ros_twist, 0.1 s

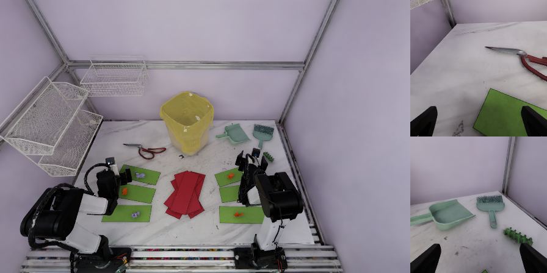R 416 -321 106, 94 -29 -16, -30 -95 -2, 93. L 361 342 62, 87 27 -41, 23 -96 -13, 93. Camera -109 -81 905, 63 -1 -78, 0 -100 1

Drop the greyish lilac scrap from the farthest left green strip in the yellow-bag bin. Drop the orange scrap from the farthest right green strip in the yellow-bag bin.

right_twist: {linear: {x: -0.033, y: 0.050, z: -0.008}, angular: {x: 0.26, y: 0.62, z: -0.10}}
right_gripper: {position: 0.093}
left_twist: {linear: {x: -0.009, y: -0.033, z: 0.018}, angular: {x: 0.15, y: 0.48, z: -0.39}}
left_gripper: {position: 0.093}
